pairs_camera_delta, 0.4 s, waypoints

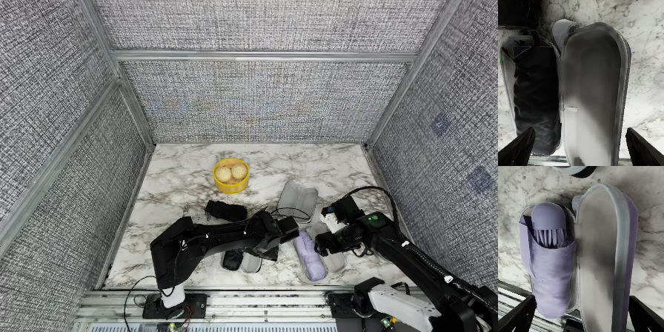R 278 281 795, -21 53 82, 95 -9 30, 91. L 20 293 808, -15 46 87, 96 27 2, 91. Camera 877, 0 -64 -77

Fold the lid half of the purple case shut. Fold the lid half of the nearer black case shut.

R: position x=-26 y=+0 z=-6 rotation rx=+1.0 ry=-0.2 rz=-0.5 grip=+1 | L: position x=-20 y=-7 z=+0 rotation rx=+0.2 ry=+0.7 rz=+0.4 grip=+1
